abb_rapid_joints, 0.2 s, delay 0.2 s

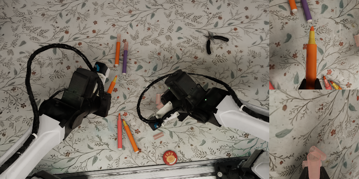R joints 41 89 44 -19 -4 -84, 244 -70 51, 28 35 -90, 74 52 43, 14. L joints -30 77 44 -26 8 -9, 265 125 94, 36 -37 -86, -43 -88 20, 14. Camera 50 46 849, 30 -2 -96, -9 -100 -1
T_ROB_R: MoveAbsJ [41.0,88.7,44.4,-19.0,-3.5,-84.1], vmax, fine, tool0;
T_ROB_R: g_MoveTo 13.8;
T_ROB_L: MoveAbsJ [-30.1,77.1,43.7,-26.3,7.7,-9.0], vmax, fine, tool0;
T_ROB_L: g_MoveTo 13.7;

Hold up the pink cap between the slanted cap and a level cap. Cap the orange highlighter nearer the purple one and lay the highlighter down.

T_ROB_R: MoveAbsJ [33.8,102.0,33.1,43.0,-9.0,-93.0], vmax, fine, tool0;
T_ROB_R: g_MoveTo 0.0;
T_ROB_L: MoveAbsJ [-28.8,84.4,53.0,-31.1,24.0,5.9], vmax, fine, tool0;
T_ROB_L: g_MoveTo 0.0;
